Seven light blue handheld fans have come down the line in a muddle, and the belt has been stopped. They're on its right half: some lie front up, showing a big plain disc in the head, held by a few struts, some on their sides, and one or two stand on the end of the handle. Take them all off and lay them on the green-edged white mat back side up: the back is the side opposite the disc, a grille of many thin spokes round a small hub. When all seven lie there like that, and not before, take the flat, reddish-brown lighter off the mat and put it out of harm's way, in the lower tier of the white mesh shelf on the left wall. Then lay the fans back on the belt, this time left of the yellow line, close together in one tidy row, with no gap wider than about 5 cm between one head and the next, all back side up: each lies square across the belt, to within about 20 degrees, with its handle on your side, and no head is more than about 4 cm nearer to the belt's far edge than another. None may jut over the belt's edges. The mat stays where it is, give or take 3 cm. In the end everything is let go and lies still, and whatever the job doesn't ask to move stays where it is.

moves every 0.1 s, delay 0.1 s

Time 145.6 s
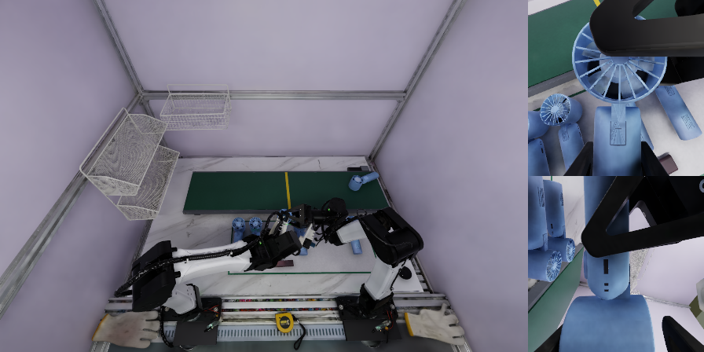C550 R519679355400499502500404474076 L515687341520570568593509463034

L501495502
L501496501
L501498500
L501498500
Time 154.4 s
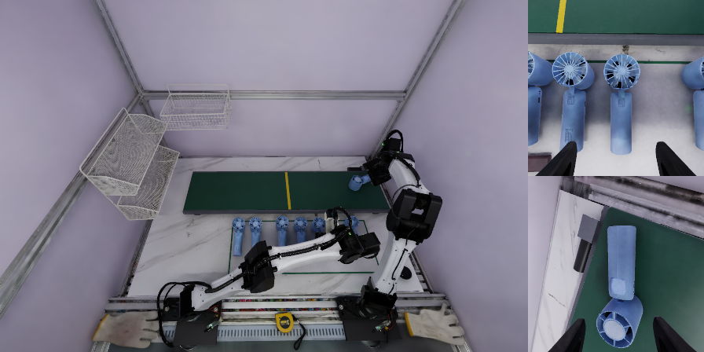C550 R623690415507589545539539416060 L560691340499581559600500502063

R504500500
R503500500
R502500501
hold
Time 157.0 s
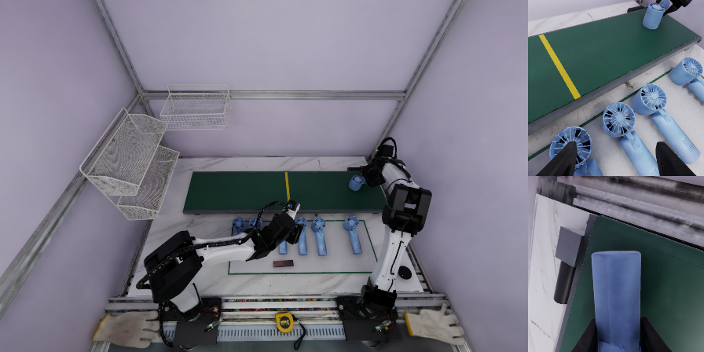C550 R627705422510589544536538415035 L531687355556553564579487441063

R499487499 L499460504521533479500
R498475498 L498460503523533478500
R493462495500499502490 L499460499523532479500
R487454492499499504490 L501464496522530481500
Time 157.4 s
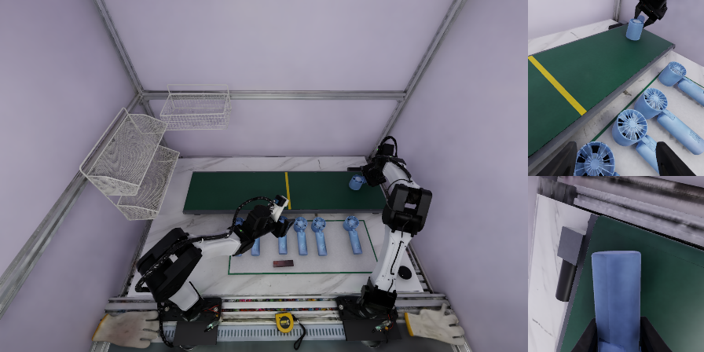C550 R627703421509590543536537414035 L525686361574539555564485425063

R484453488498499506490 L502470493521528484500
R473458482497499510490 L500474492520527485500
R461466478495498514490 L497476492520526486500
R452472473494498517490 L495476492519525486500
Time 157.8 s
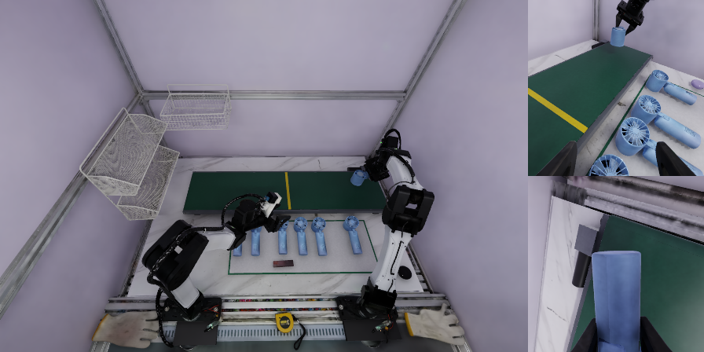C550 R625694420506591540534536413035 L522684365586525544548486413063

R448473473494498519490 L493477491520525486500
R448472474495498520490 L493477491521525487500
R452474474496499519490 L493476491521524487500
R451478473495499520490 L499473491520522488500
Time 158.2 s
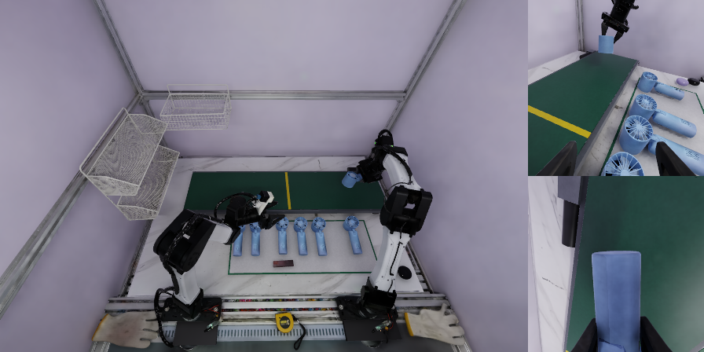C550 R611692414490594532530533411035 L518686367594515531533488406063

R449482471494498520490 L505470491520520489500
R450485471493498520490 L508471491518517490500
R449486470492498521490 L506475490515513493500
R448484470492498522490 L502479490512510494500
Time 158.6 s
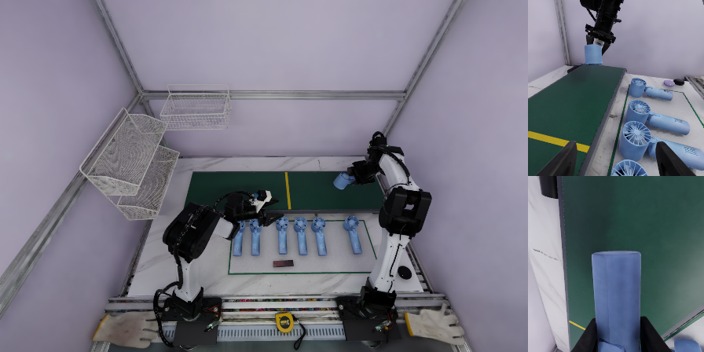C550 R599691408475593526526532409035 L519684368598506520520495402063

R451482470493499521490 L500481490511508495500
R450479469493499522490 L500482492510507496500
R449477468492499523490 L499484493509506496500
R452476470493499522490 L499485494508505497500
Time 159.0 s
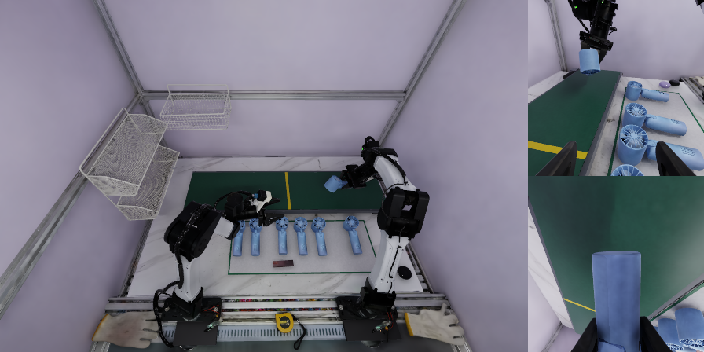C550 R587691402460590518522529407035 L520683367599504517517498401063

R451476468492498523490 L499486495507504497500
R450475466491498524490 L500489496506503498500
R453474467491498523490 L500492498504502498500
R453471466491499524490 L500494499503501499500
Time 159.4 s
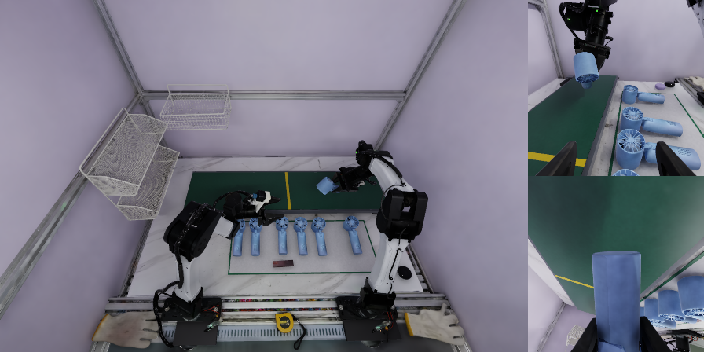C550 R575689395446583511519525405035 L519680366599501513513502401063

R452469465491499525490 L499497500
R456469466491499524490
R455466467491498525490
R455465467491498526490
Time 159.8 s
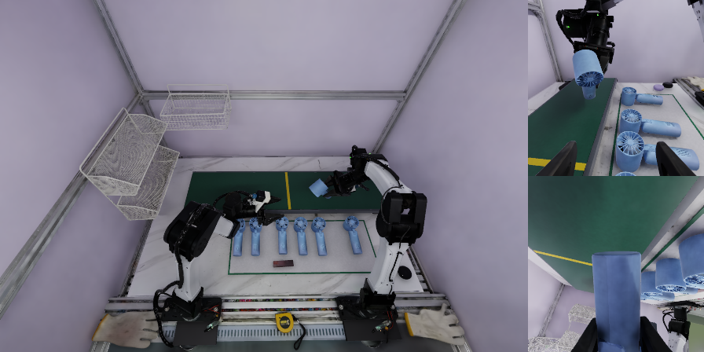C550 R563686388432574504516520403035 L519680365599500512512504401063

R458466468491499525490
R458464467490499525490
R457461467490499526490
R460462469491499525490
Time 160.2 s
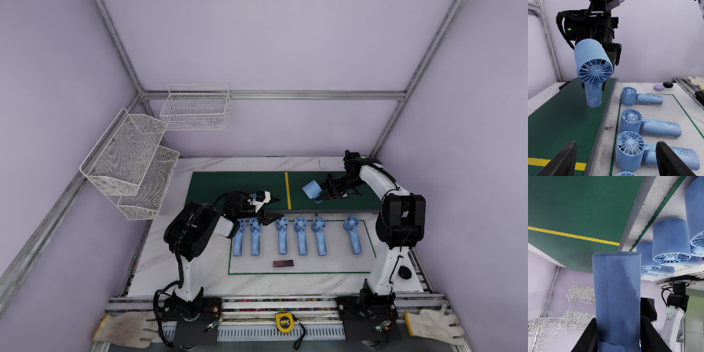C550 R553682381421561498514515402035 L519680365599500512512504401063

R463463470491499524490
R467464474492499523490
R472466477492500521490
R476469479493499520490
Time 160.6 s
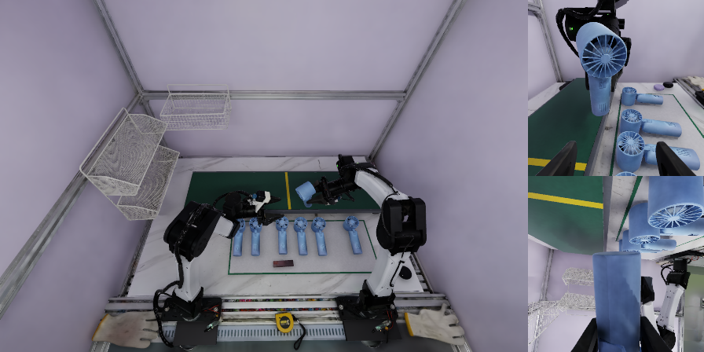C550 R543677374413549494513510401035 L519679365599499512512504401063

R479470481494499518490
R484473484495499515490
R486474484496499514490
R488475485496499513490
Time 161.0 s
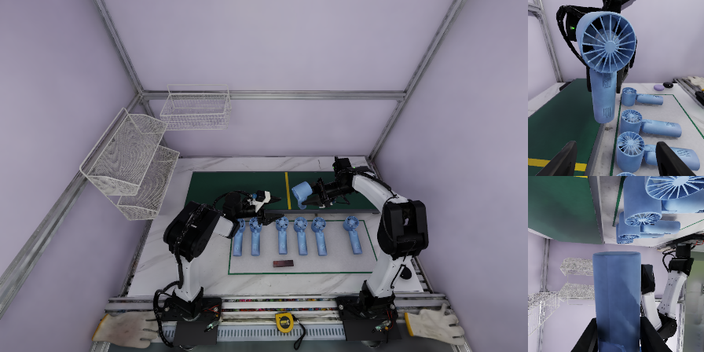C550 R538674372409541493511508401035 L519679365599499512512504401063

R488475484496498513490
R488476484496498513490
R488476483496498513490
R490477484496498512490
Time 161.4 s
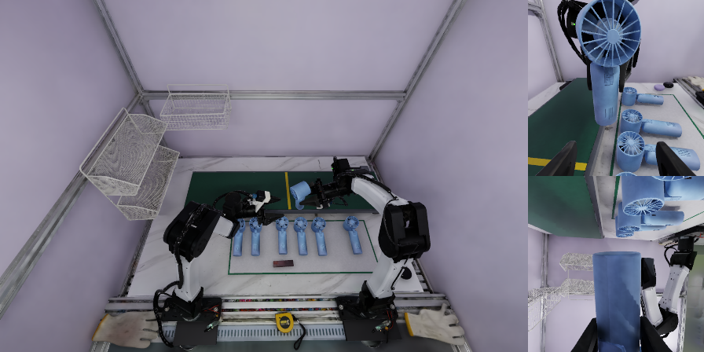C550 R535673371407537493510506401035 L519679365599500512512504401063

R492477486497497511490
R494478488498497510490
R496481488498497509490
R496481488498497509490
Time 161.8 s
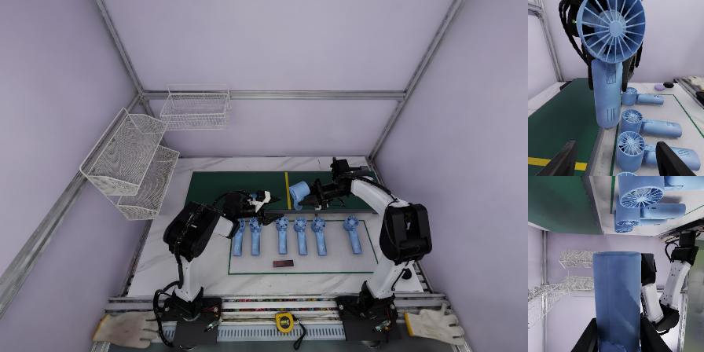C550 R534672370406534493510505401035 L519679365599500512512504401063

R496481487498497509490
R496483488498497508490
R497487491498498506490
R498493494498499504490
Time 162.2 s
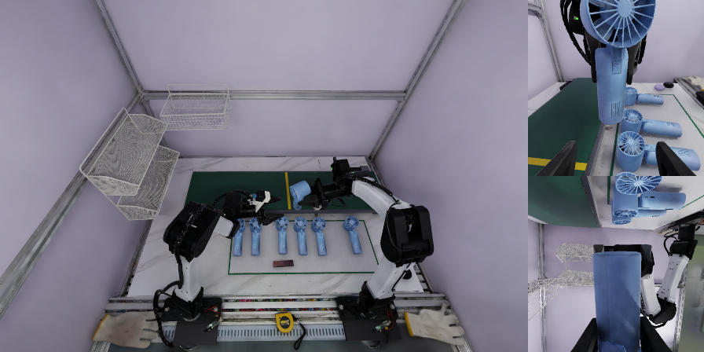C550 R533668368405530491511506401035 L519679365599500512512504401063

R500498497
hold
hold
hold
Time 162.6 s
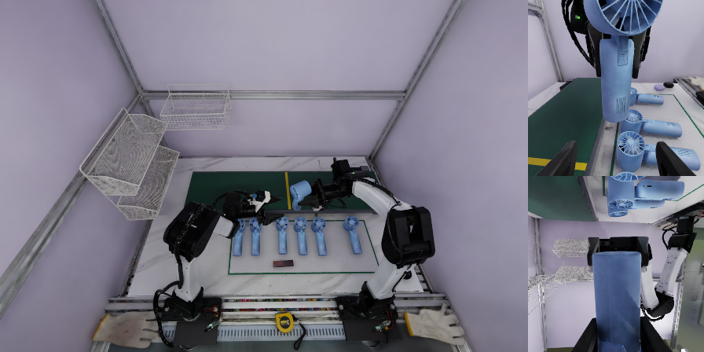C550 R533667367404527490512504401035 L519679365599500512512504401063

hold
L510498502499500499500
L519497504
L528496505499500498500
L531497505
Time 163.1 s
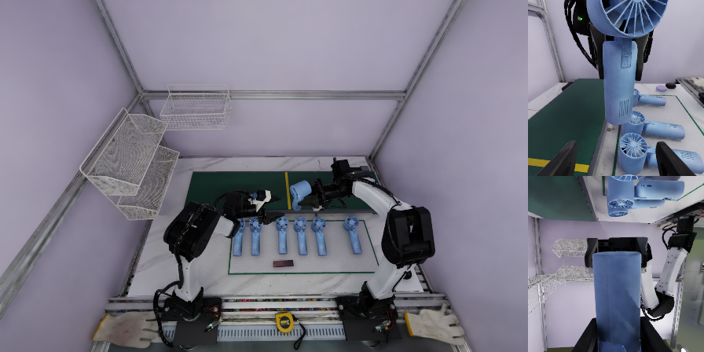C550 R533667367404527490512504401035 L521678366599499513513505401063

L528503505497500499500
L523508507495499500500
L518509507495499500500
L516508505496499500500
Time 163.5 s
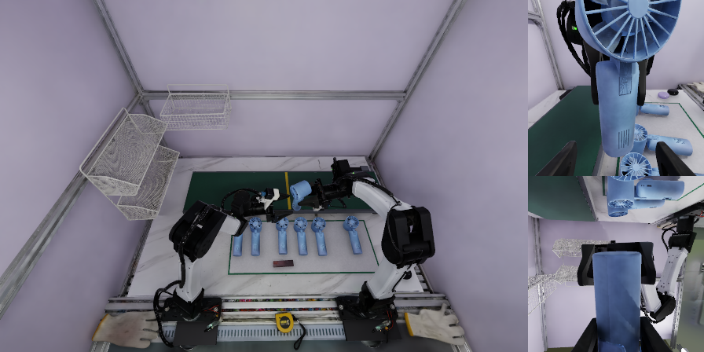C550 R533667367404527490512504401035 L528676367599497513513506401063

L515508504496500500500
L516508503496500501500
L516508503497501501500
L516508503497501501500
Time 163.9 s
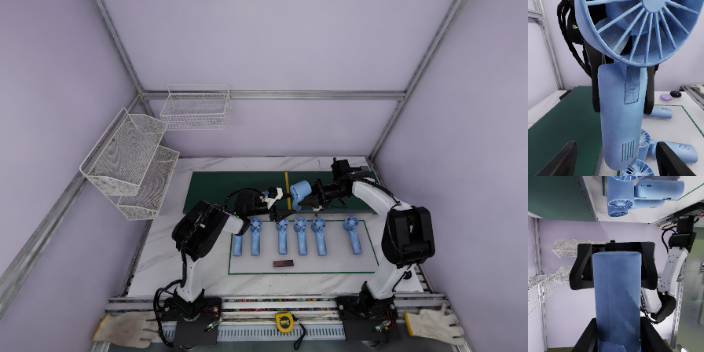C550 R533667367404527490512504401035 L531676368599497514514505401063

L514509503497501500500
L512509502497501501500
L509509501
L508507501
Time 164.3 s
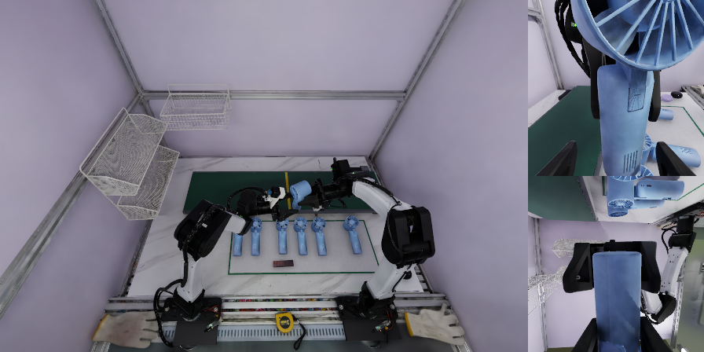C550 R533667367404527490512504401035 L533676368599497514514504401063

L508506501
L508506500
L507506500
L504505499
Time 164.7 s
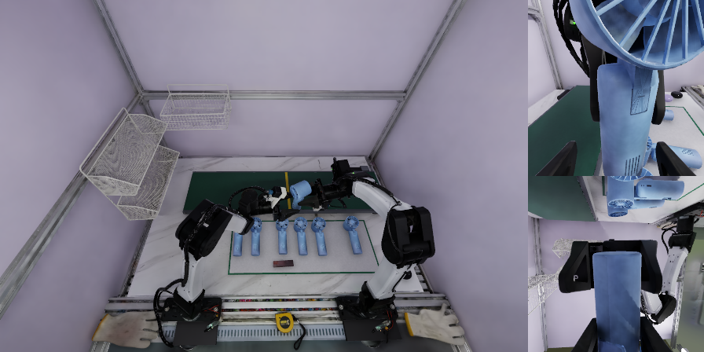C550 R533667367404527490512504401035 L534677369599498513514504401063

L501502500499500500460
L500500501500500499460
L500499500500500499477
L499499502500499499487
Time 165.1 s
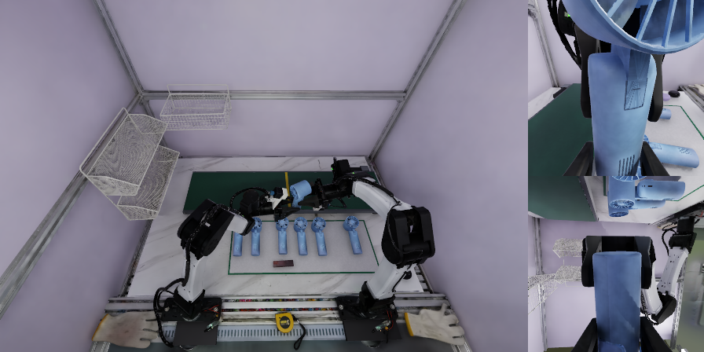C550 R533667367404527490512505401035 L535678368599498512512502401035

L499499502500499500487
L499499502500499500487
L499499502
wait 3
R500501500500500500522
R501500500500500500522
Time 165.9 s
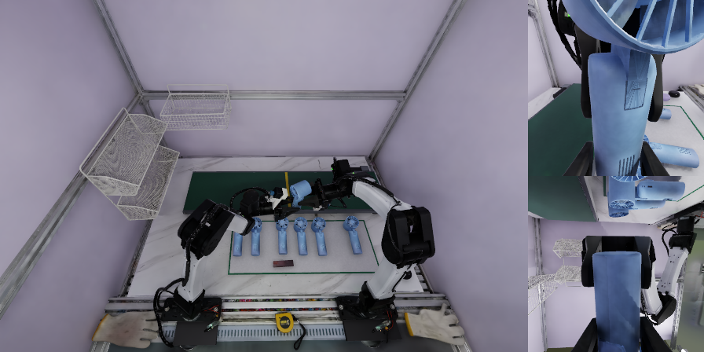C550 R533667367404527490512505401037 L535678368599498512512502401035

R502500500500500500516
R503500500 L500497498
R511499500 L490499499502501499490
R520497501 L479503501502502499490
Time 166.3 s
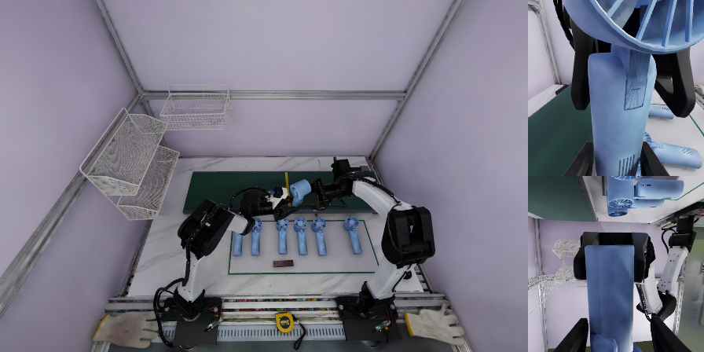C550 R533666367404527490512504401055 L535679369599499514514500401035

R528497504503499498500 L468504492499502502490
R530500504504498496500 L460505481495502505490
R527503502508495491500 L471497465491504508490
R525505500512494486500 L486482455492505509490
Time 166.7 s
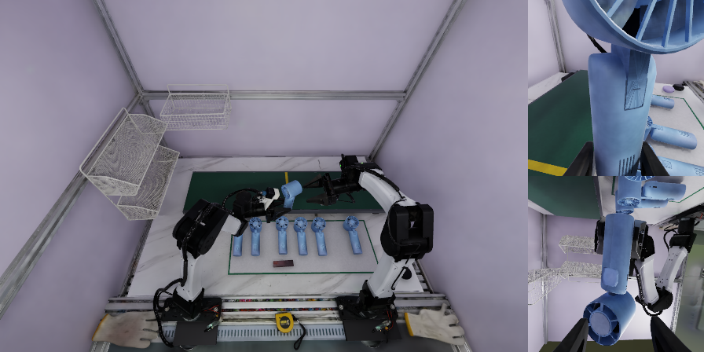C550 R541662370404528492511510401055 L526684369598505518518494402035

R523507501515493482500 L497476452492506510490
R522510502516493480500 L501485450489505512490
R521513504516493479500 L502498450484504515490
R520515506516494479500 L500506451481502517490
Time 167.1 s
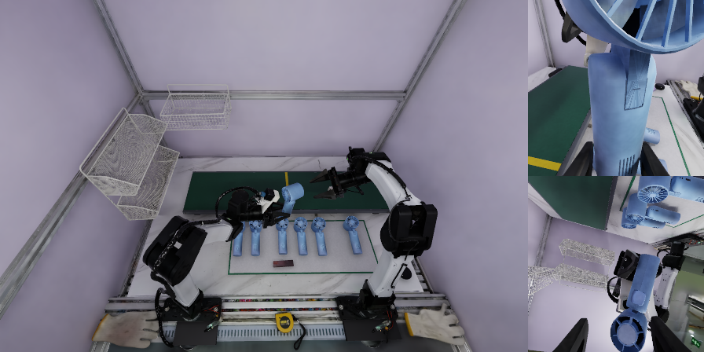C550 R547658372410542494518526405055 L525673356598512513515488402035

R520515508516494479500 L500507451480501518490
R520514509516495479500 L500505450480501518490
R516513507512496483500 L499504463485501514490
R516511507513496483500 L502498466485500513490
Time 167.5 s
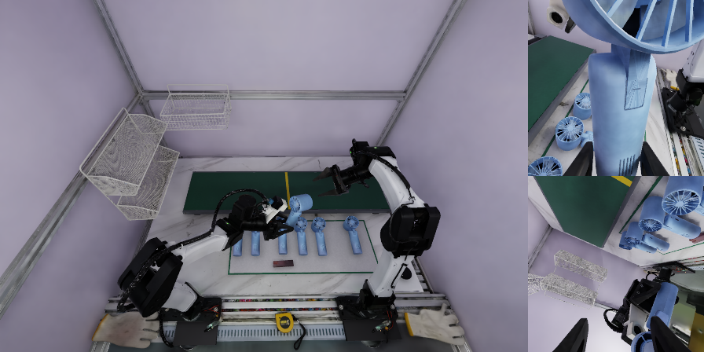C550 R551659374418557498528537411055 L526672342595530508516474405035

R517508508515495483500 L505493465484498513490
R515505507514496485500 L504490470487498510490
R517502507516494484500 L508487465486498510490
R519500507518493482500 L510490466484495512490
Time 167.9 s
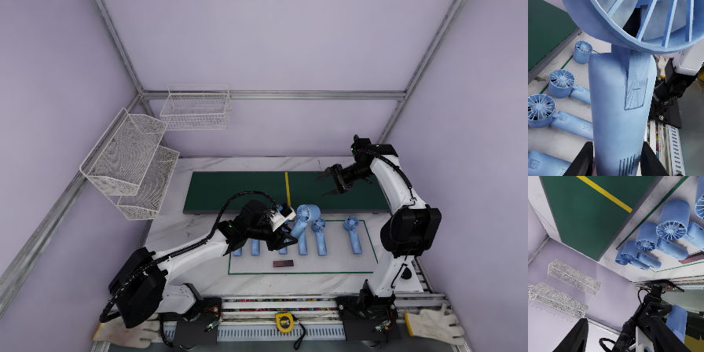C550 R554661376426567502536542416055 L529673331590544503522462410035

R523496508521492480500 L516494467482492514490
R525495506522491479500 L520496466482491514490
R528494505522490478500 L522504476482487514490
R530493505522490477500 L524512483482484515490
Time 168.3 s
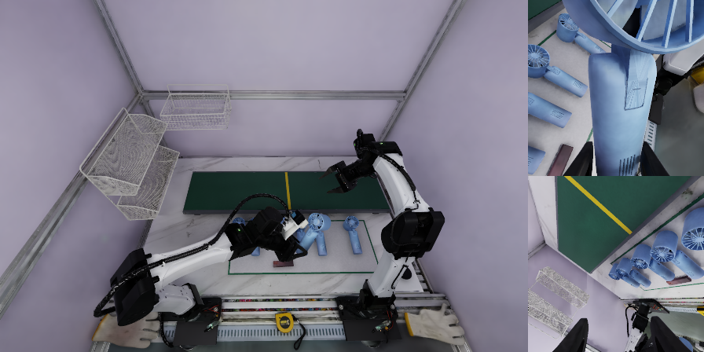C550 R559660378436576509548549427055 L535671320583556499532452418035

R534492505521489476500 L526519491482482515490
R537492504520489476500 L528519495484480514490
R540490503520489476500 L531519501486479513490
R541490501519488476500 L533519504487478511490
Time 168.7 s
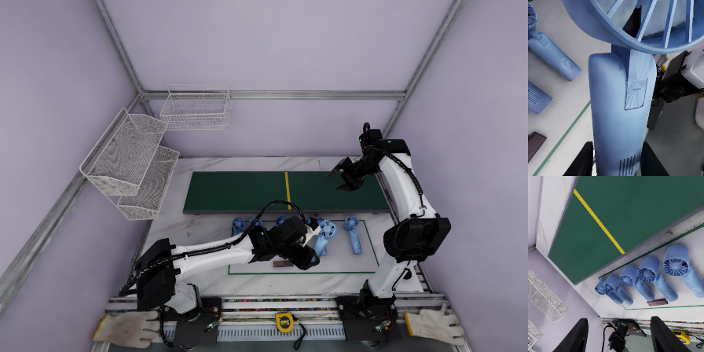C550 R566657379449584518563551442055 L545678315571570500553446434035

R532492500514491481500 L522511505491484507490
R532491500514490481500 L521512507493483507490
R533491500513489480500 L523514508493483507490
R530492500512491482500 L523510507495486505490
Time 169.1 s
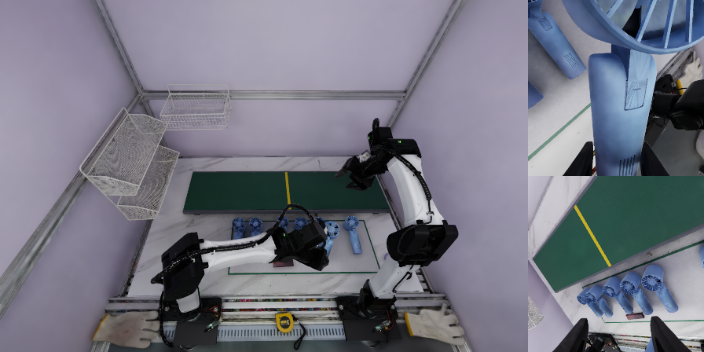C550 R574655379461588525576547455055 L553685317563578505569447451035

R533489499512491481500 L524517507494485507490
R536487498513490480500 L522520508493484509490
R533489498511491482500 L521515508494486507490
R534487498511490482500 L521519508494485508490
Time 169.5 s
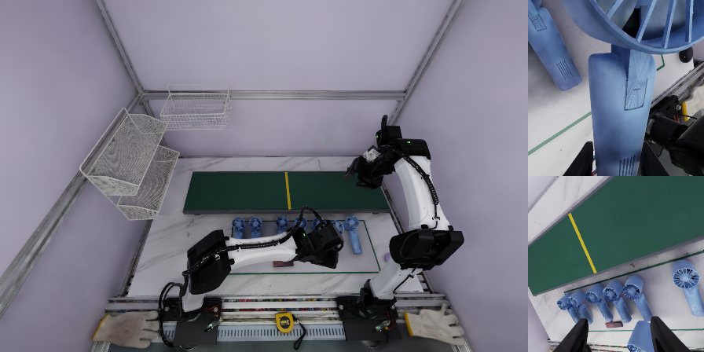C550 R582652378470590531585540466055 L563691320556582509579449466035

R535487498511489481500 L519523508493484510490
R532488499510490482500 L519519508494486508490
R535487497511489480500 L517524510494486509490
R538485497512488479500 L514527511493486511490
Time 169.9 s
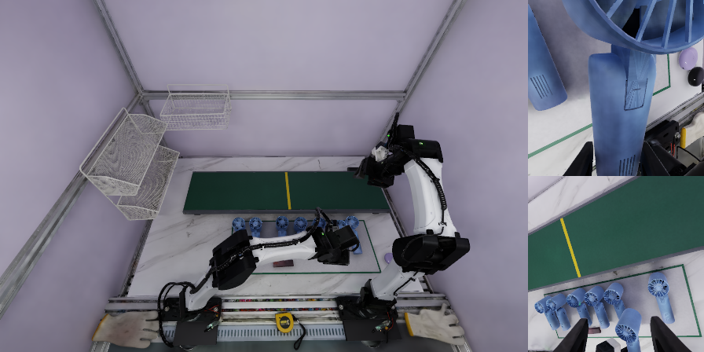C550 R590649377479591536592531477055 L572698323549586511586453481035

R533487498511490481500 L511520510495488509490
R533487499511491481500 L505523512496491509490
R530490501510490482500 L497522513497493509490
R531492503509491483500 L499519515498494507490
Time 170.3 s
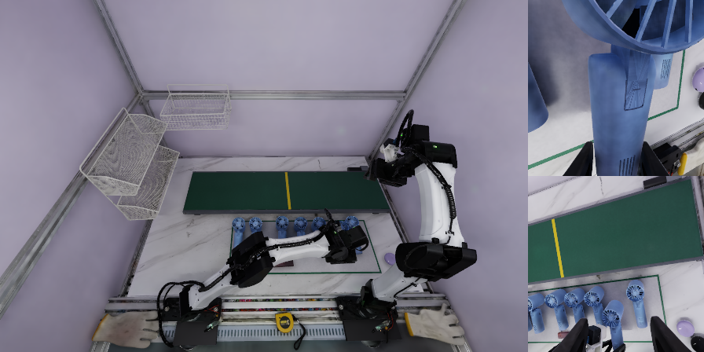C550 R598645374487590542597520488055 L579705326543590511590457493035

R527494504508493485500 L496516514498495506490
R524494505507494486500 L492514516499496506490
R522495504507495487500 L491510516499498505490
R522494504507496488500 L492508514500499504490
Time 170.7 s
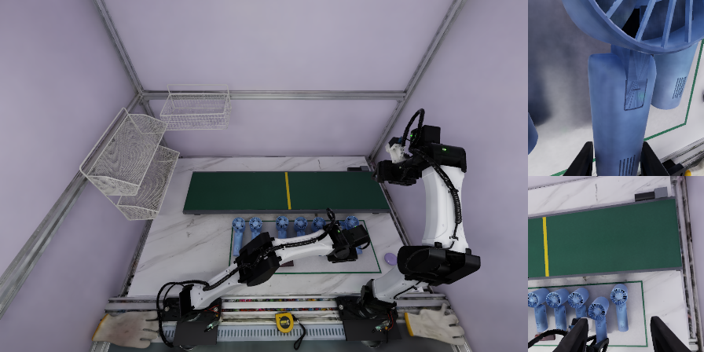C550 R603643374492588546599511496055 L581710329540591511592460498035

R521494504507496489500 L493508512500500503490
R517495505506497490500 L493507508500500503490
R513497506505498492500 L494507507500501503490
R511499506504500493500 L495507508
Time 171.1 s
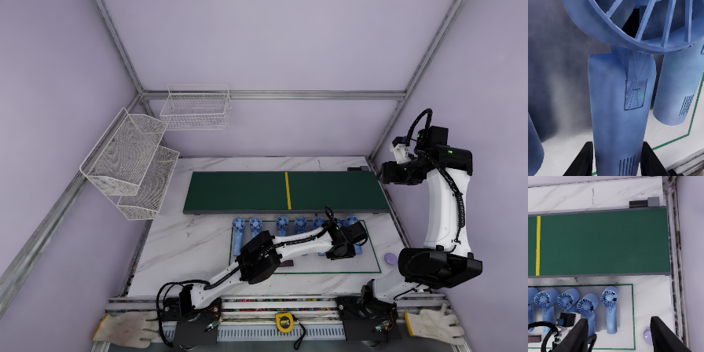C550 R607642373495587549600505501055 L580711332539591511592461500035

R510499506504501494500 L495506508
R510499506503501494500 L495506508
R510498506503501495500 L496504508
R509498505503501495500 L497503506
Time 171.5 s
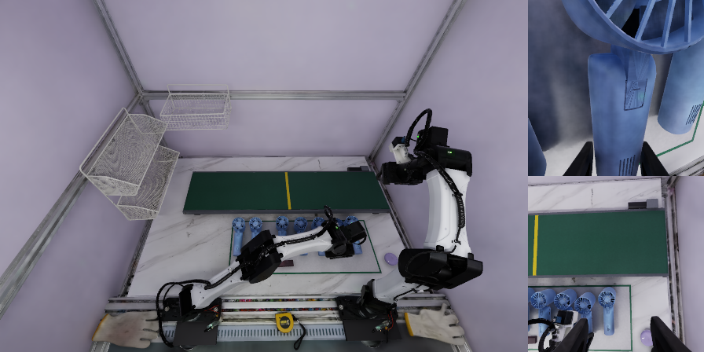C550 R607642374496587550600503502055 L580713334538592511592462500035

R507498503502501497500 L497502504
R504499502 L496502503
R502499501 L496502502
L496502502
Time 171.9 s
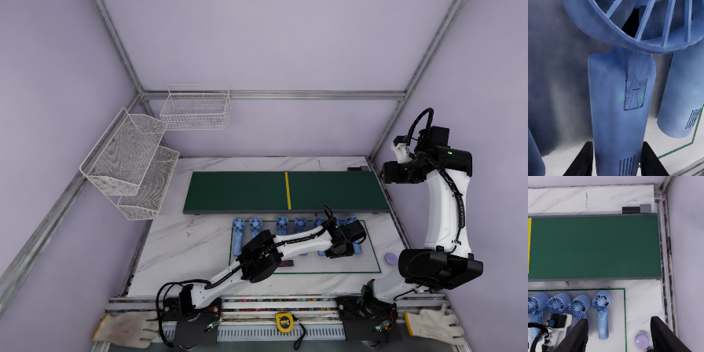C550 R609641375500586551600500501055 L580713335538592512592461500035

L496502502
L496502502
L496502501
L496502500
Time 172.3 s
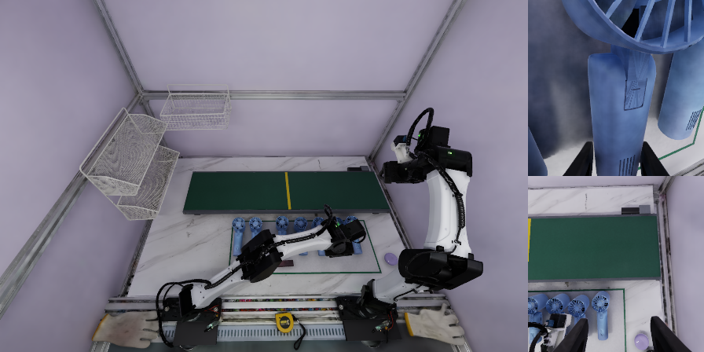C550 R609641375500586552600500501055 L580713335538592512592462499035

L498501498
L499501498
L500500498
hold
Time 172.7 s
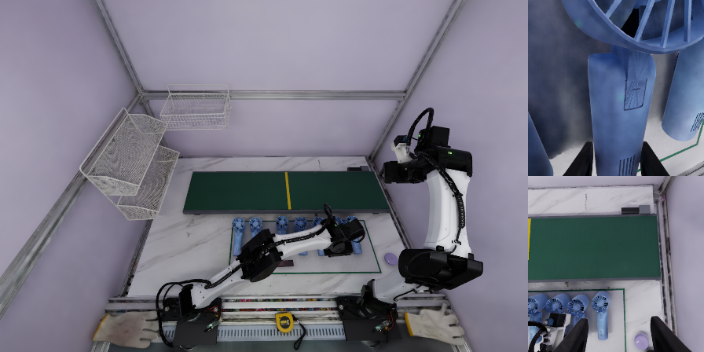C550 R609641375500586552600500501055 L579714335537592511593463498035

hold
hold
L501499499500500499523
L500499499500500500523
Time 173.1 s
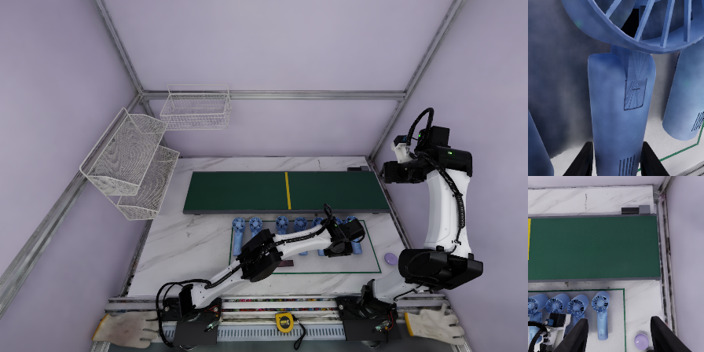C550 R609641375500586552600500501055 L579714335537592511593463498038

L499498499500500500517
L498497499
L494487497
L491476495
L483456492
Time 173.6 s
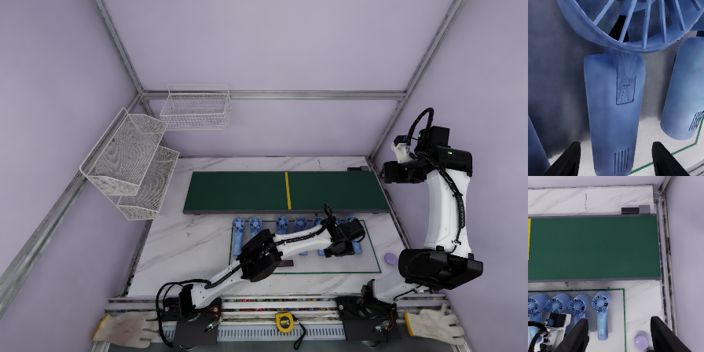C550 R609641375500586552600500501055 L579713335537592511593463498057

L478436490501501499500
L471429487505508498500
L465437485509515498500
L461463484511520501500
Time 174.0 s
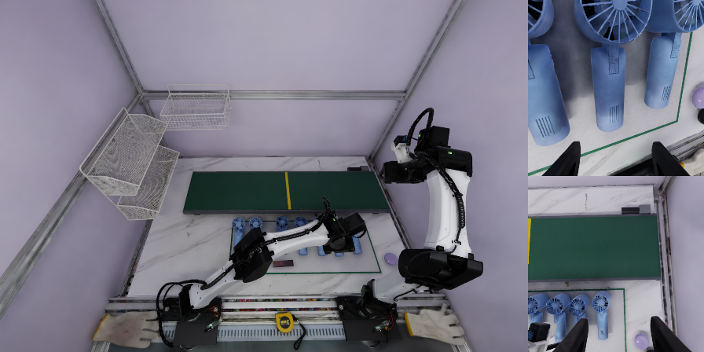C550 R609641375500586552600500501055 L574698334540591512592461494057

L466484487513523501500
L472497490514524500496
L476500492515525499500
L479496493516526497493
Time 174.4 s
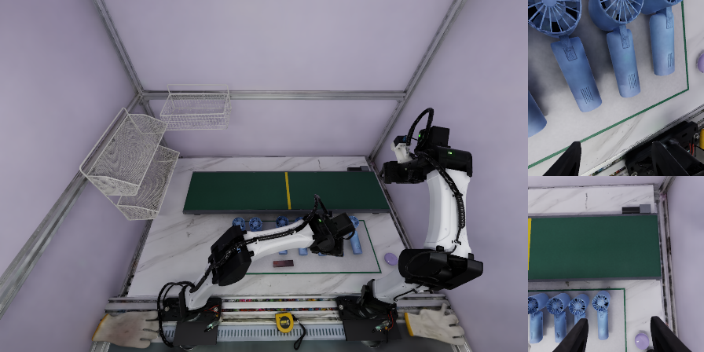C550 R609641375500586551600500501055 L562693329540591512589465471055

L481492495516526495500
L479491495516526495494
L476493496515526495500
L471496497515526495493
